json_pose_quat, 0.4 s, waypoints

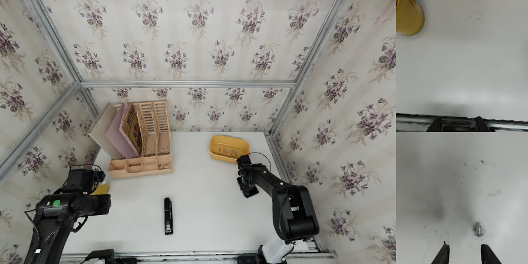R 305 -295 37, 8 -17 -98, -95 -31 -3, 28. L 181 314 211, 33 3 -94, 7 -100 -1, 28. Camera -63 -26 883, 68 -3 -73, -2 -100 2
{"right": {"position": [0.305, -0.295, 0.037], "rotation": [0.044, 0.804, -0.587, 0.083], "gripper": 0.028}, "left": {"position": [0.181, 0.314, 0.211], "rotation": [0.010, -0.985, -0.035, -0.169], "gripper": 0.028}}

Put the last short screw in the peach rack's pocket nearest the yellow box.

{"right": {"position": [0.292, -0.300, 0.034], "rotation": [0.061, 0.803, -0.589, 0.075]}}
